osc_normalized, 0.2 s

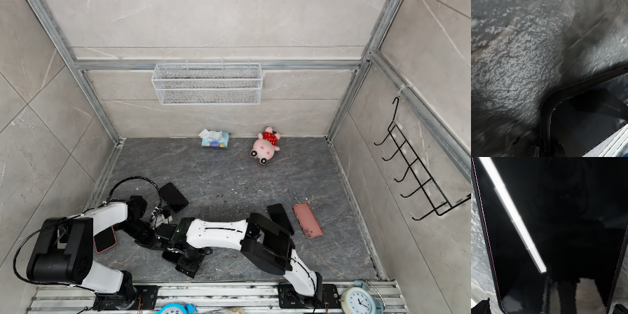R 110 80 25, -5 1 -100, 92 -40 -5, 80. L 160 214 19, -23 -51 -83, -32 -76 56, 13. Camera -117 -57 888, 64 -1 -77, -1 -100 0

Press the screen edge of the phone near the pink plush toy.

[0.000, 0.000, 0.000, 0.000, 0.000, 0.000, -0.75, 0.004, 0.001, 0.021, 0.033, -0.018, 0.010, 0.73]
